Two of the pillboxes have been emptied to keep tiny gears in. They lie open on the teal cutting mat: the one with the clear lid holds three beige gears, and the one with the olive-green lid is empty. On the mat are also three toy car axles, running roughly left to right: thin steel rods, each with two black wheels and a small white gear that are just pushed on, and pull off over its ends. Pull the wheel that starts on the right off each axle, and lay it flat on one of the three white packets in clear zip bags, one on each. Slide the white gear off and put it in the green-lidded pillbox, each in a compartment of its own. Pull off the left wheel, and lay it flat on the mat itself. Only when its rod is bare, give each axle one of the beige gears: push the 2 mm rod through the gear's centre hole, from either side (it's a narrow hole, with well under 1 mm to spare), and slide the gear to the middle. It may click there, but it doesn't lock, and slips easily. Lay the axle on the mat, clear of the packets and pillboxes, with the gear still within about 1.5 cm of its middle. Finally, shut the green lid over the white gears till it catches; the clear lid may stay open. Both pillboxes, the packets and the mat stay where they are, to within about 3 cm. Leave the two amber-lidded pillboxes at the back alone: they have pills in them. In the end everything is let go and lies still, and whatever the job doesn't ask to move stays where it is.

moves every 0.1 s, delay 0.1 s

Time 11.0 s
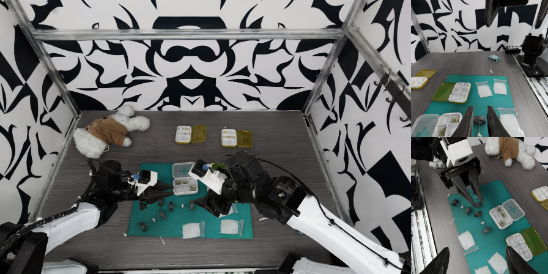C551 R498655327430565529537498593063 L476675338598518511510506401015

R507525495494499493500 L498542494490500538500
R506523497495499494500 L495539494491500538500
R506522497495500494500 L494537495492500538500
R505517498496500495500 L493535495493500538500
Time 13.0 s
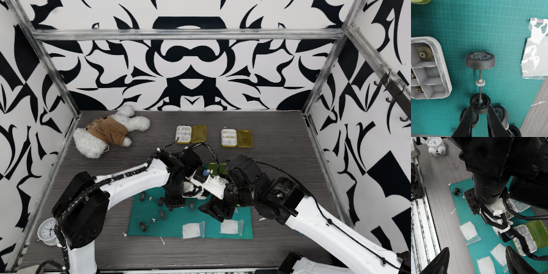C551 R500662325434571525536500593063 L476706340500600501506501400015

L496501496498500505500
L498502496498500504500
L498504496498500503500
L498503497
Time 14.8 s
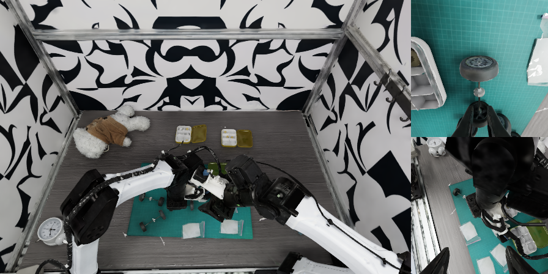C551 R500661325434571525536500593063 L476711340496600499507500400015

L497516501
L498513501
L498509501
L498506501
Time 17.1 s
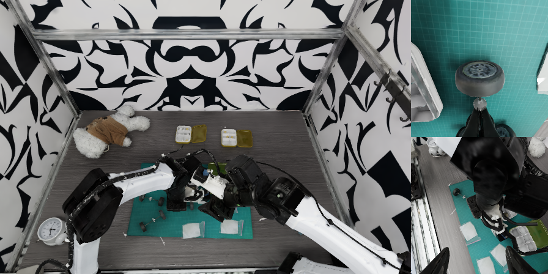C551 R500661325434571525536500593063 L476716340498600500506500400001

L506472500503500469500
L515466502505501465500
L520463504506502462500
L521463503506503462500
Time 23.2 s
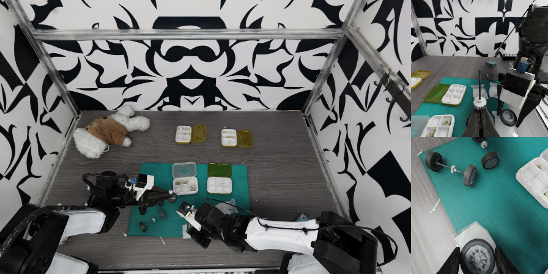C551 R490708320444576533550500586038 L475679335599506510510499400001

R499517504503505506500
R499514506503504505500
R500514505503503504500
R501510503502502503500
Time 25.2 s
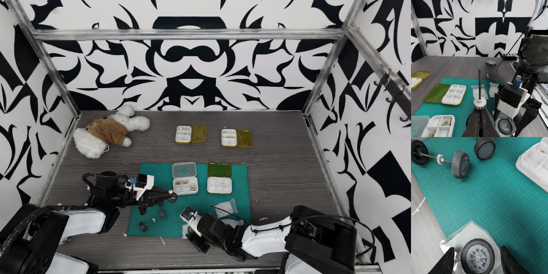C551 R490717321442571539556500583051 L475679335599506510510499400001

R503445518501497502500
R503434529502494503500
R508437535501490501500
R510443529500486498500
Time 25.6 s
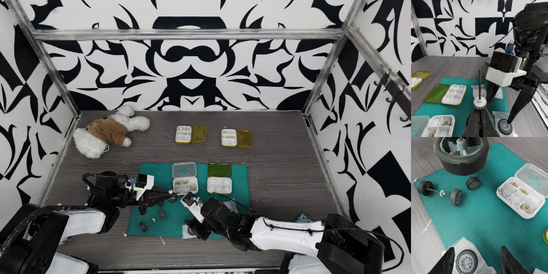C551 R490699329438566543558501582051 L475679335599506510510499400001

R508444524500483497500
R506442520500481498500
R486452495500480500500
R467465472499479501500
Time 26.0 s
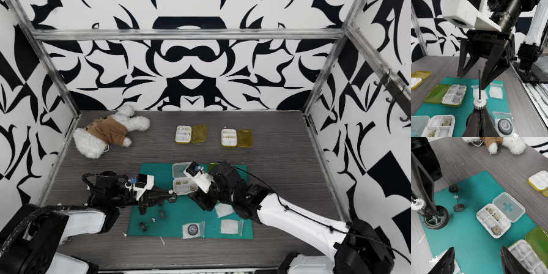C551 R491678343434563541552499586051 L475679335599506510510499400001

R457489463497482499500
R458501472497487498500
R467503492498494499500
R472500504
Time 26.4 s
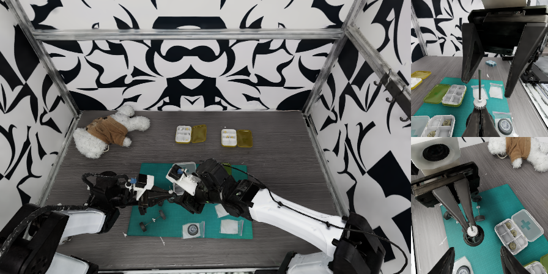C551 R479675334428564528535500594051 L475679335599506510510499400001

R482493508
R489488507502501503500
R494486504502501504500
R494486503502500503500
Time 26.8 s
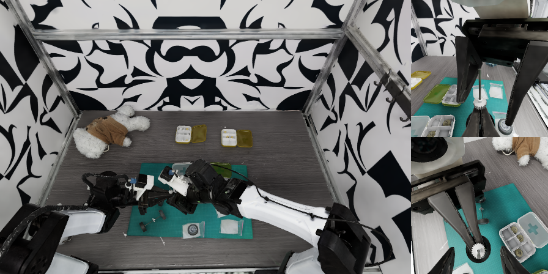C551 R475677335429566526535500594051 L475679335599506510510499400001

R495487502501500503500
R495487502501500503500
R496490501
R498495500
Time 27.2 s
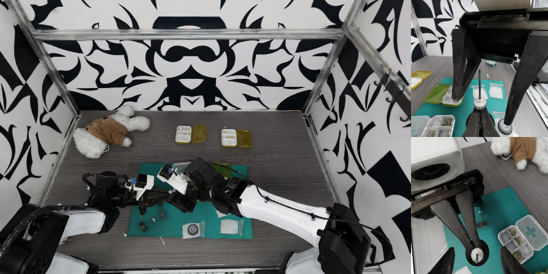C551 R473675336428564527535500594051 L475679335599506510510499400001

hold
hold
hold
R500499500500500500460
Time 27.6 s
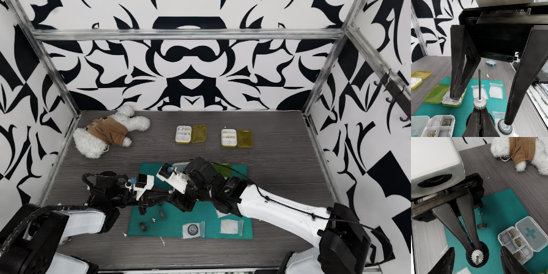C551 R473674336428563528536500593051 L475679335599506510510499400001

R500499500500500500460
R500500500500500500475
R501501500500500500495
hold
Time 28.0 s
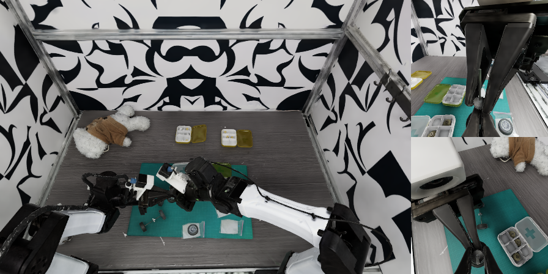C551 R473674336428563528536500593012 L475679335599506510510499401001

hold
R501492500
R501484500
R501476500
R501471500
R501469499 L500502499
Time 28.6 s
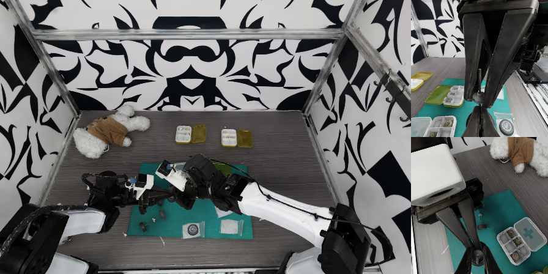C551 R473670336428564528536500593011 L475678336599505510510501401001

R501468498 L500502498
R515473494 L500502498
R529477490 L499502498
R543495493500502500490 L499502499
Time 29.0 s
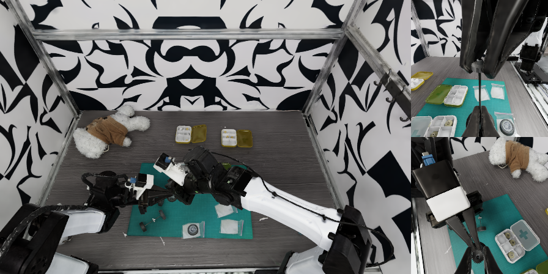C551 R474662336428563528536500593011 L475678336599506511511500401001

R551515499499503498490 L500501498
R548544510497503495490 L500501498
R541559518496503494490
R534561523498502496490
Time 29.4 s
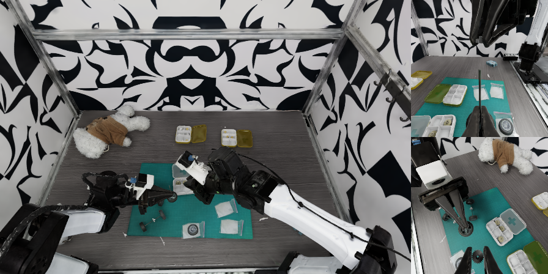C551 R489664338430563533543500590011 L475678336599506510510499401001

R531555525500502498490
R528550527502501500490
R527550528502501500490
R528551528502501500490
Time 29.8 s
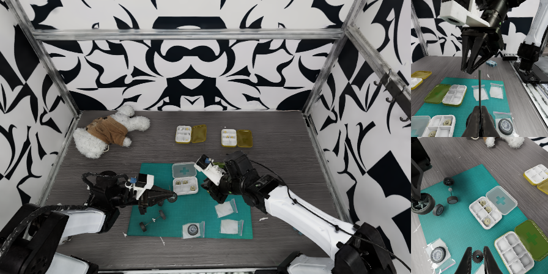C551 R501683347436567536551502586011 L475678336599506510510499400001

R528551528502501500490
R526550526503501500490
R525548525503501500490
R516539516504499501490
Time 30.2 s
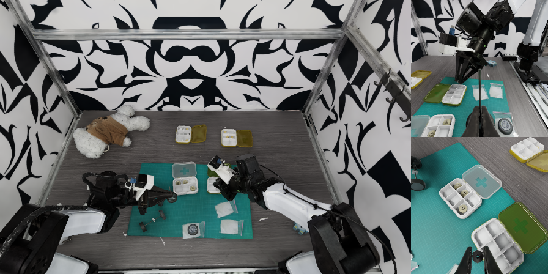C551 R511700357440570540557502582011 L475679335599506510510499401001

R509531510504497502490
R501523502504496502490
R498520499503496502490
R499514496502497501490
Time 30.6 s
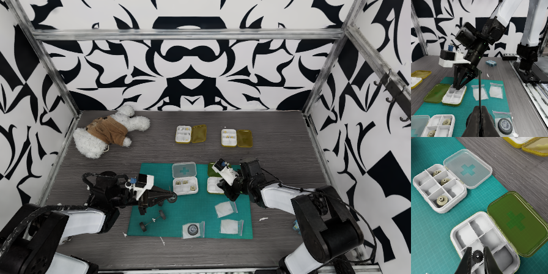C551 R515710362440569542558501581011 L475679335599506510510499401001

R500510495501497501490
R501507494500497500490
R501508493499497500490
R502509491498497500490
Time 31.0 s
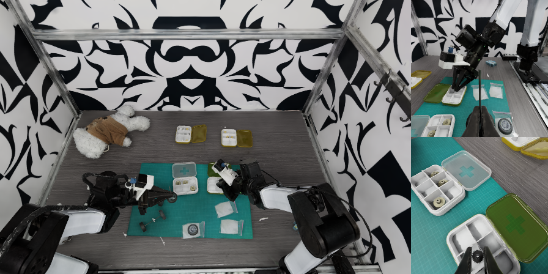C551 R514710363440567544558499582011 L475679335599506510510499401001

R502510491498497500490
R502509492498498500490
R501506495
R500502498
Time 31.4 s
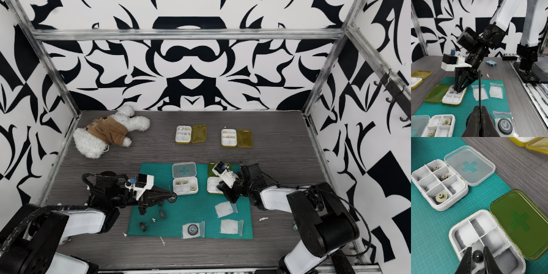C551 R515712361439567541556500583011 L475679335599506510510499400001

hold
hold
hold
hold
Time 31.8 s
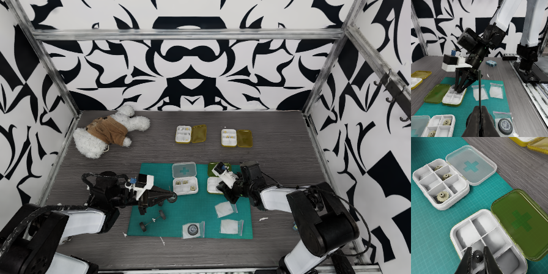C551 R514712361438567541556500583011 L475679335599506510510499400001

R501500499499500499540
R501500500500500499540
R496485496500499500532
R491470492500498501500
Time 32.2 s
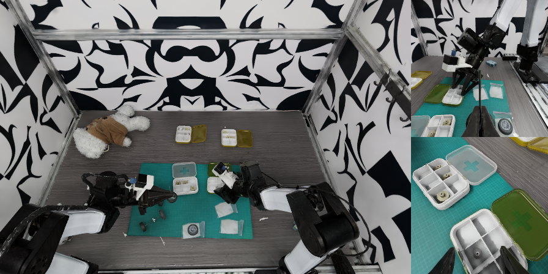C551 R515713360438567541556500583051 L475679335599506510510499400001

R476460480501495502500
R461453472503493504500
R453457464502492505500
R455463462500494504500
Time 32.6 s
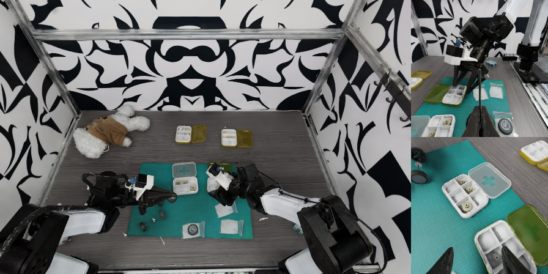C551 R507703353433565537548499588053 L475679335599506510510499400001

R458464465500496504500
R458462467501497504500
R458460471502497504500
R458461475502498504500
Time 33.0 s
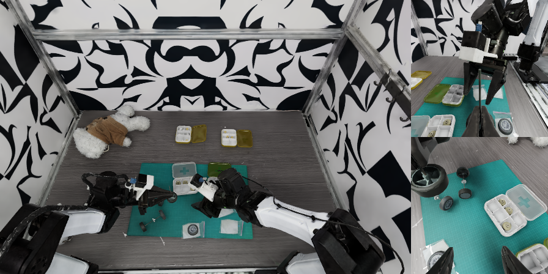C551 R492694338427562528536501593053 L475679335599506510510499400001

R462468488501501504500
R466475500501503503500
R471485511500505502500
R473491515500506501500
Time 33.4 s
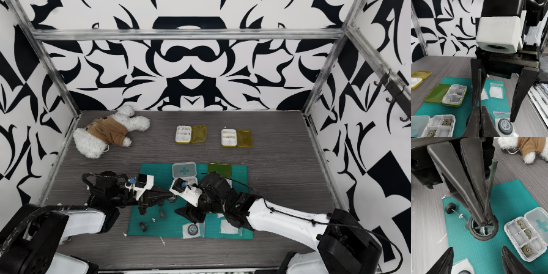C551 R479687332423559524531501595053 L475679335599506510510499400001

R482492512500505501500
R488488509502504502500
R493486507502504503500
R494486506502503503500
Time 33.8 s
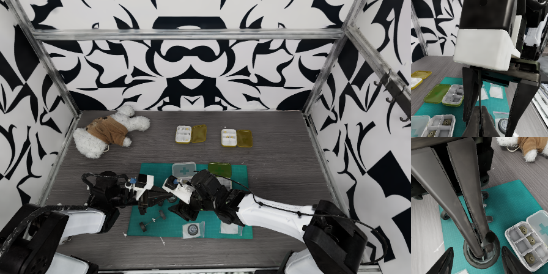C551 R475688334425561525532501595053 L475679335599506510510499400001

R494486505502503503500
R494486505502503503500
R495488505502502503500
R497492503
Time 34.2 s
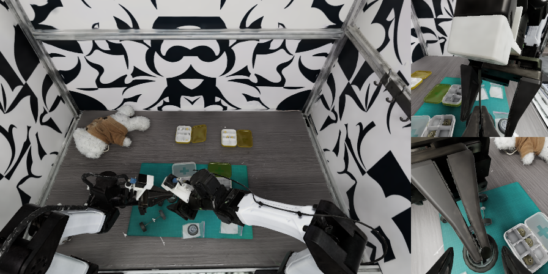C551 R474686335425560527534501594053 L475679335599506510510499400001

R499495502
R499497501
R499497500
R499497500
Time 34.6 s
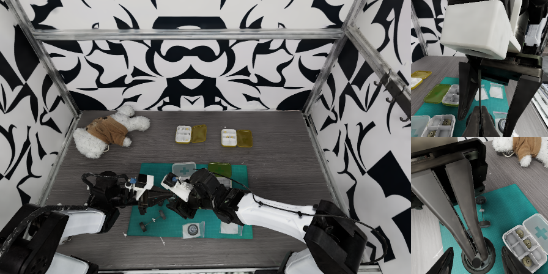C551 R474685335424559528535501594053 L475679335599506510510499400001

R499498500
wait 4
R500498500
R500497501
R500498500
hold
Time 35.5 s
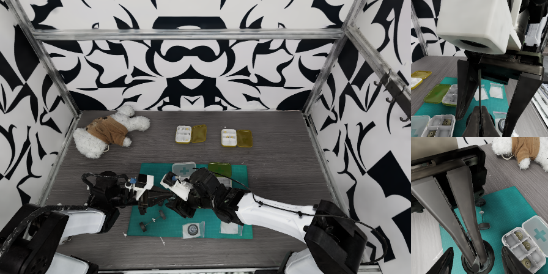C551 R473684336424558528535500594053 L475679335599506510510499400001

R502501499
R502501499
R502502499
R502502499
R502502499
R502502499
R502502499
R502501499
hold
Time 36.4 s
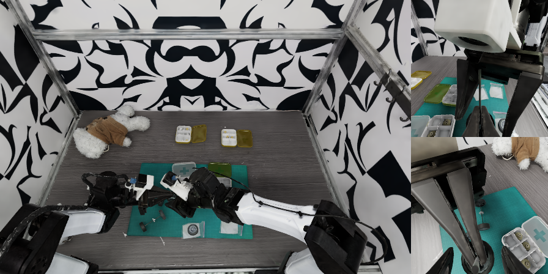C551 R473684336424558528535500594053 L475679335599506510510499400001

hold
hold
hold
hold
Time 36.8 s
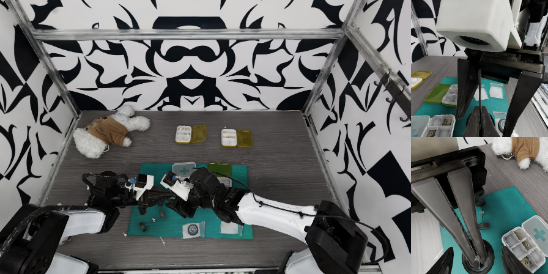C551 R473684335424558528535501594053 L475679335599506510510499400001

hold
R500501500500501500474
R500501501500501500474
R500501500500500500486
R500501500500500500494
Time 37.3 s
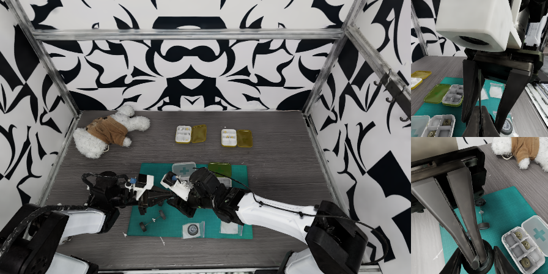C551 R473684336424558528535500594034 L475679335599506510510499400001

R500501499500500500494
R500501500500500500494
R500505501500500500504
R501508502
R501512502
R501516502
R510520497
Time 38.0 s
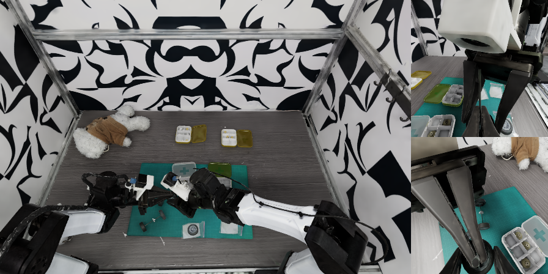C551 R473685336423558529535500594034 L475679335599506510510499400001

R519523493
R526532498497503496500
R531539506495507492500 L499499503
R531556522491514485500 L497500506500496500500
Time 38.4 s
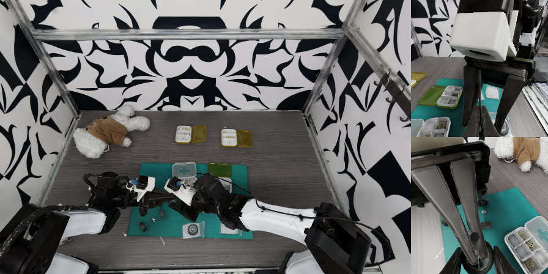C551 R474686334420553528533500594034 L476679333600506506506499400001

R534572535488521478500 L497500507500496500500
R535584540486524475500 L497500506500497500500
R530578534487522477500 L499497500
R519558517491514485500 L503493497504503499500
